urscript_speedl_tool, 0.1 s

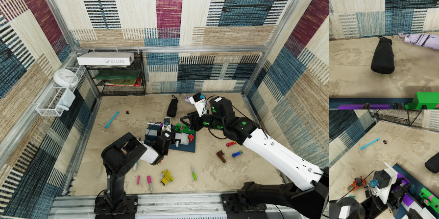R 93 560 408, -71 48 51, 69 33 65, 52. L 15 762 496, 17 24 96, 98 -2 -18, 25. Camera 863, -1 78 63, 100 1 0

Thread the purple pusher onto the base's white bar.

speedl(in_tool([0.000, 0.000, 0.000, 0.00, 0.00, 0.00]), a=5) # right
rq_move(104) # right
speedl(in_tool([-0.008, 0.005, -0.003, 0.00, 0.00, 0.00]), a=5) # left
rq_move(157) # left
